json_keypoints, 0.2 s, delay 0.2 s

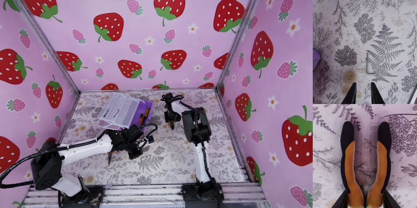R 436 -185 16, 17 0 -99, 5 -100 0, 50. L 197 12 88, 13 -33 -93, -95 -32 -2, 22. Camera -121 -100 900, 63 2 -78, -2 -100 -3
{"right": {"points": [415.6, -185.3, 134.6, 433.9, -149.9, 16.2, 437.7, -219.7, 16.5]}, "left": {"points": [181.3, 51.2, 199.9, 177.2, 4.8, 87.4, 216.8, 18.4, 88.1]}}

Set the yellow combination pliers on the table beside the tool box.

{"right": {"points": [415.5, -185.3, 134.7, 435.0, -170.2, 16.3, 436.6, -199.4, 16.5]}, "left": {"points": [181.0, 45.2, 175.8, 173.0, 0.0, 62.8, 214.2, 13.3, 62.9]}}
